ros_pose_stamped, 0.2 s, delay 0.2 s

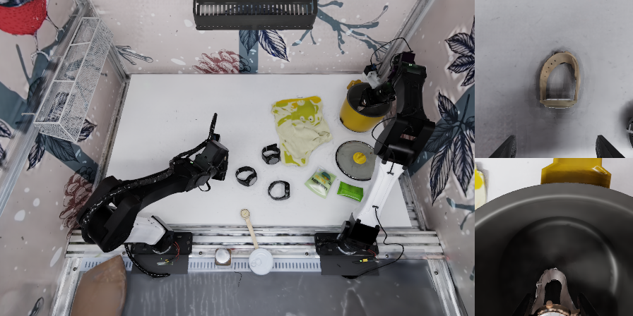R 513 -442 104, 34 12 -93, 27 -96 -3, 37. L 266 139 59, 55 -10 -83, -21 -98 -2, 64. Camera -154 45 931, 46 1 -89, 1 -100 -1
right_pose: {position: {x: 0.5129, y: -0.4416, z: 0.1039}, orientation: {x: -0.975, y: -0.130, z: -0.179, w: 0.038}}
right_gripper: {position: 0.0371}
left_pose: {position: {x: 0.2658, y: 0.1391, z: 0.0592}, orientation: {x: 0.951, y: -0.106, z: 0.290, w: 0.021}}
left_gripper: {position: 0.0643}

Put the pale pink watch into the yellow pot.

right_pose: {position: {x: 0.5143, y: -0.4463, z: 0.0930}, orientation: {x: -0.978, y: -0.123, z: -0.169, w: 0.026}}
right_gripper: {position: 0.0305}
left_pose: {position: {x: 0.2655, y: 0.1382, z: 0.0593}, orientation: {x: 0.950, y: -0.107, z: 0.291, w: 0.024}}
left_gripper: {position: 0.0647}
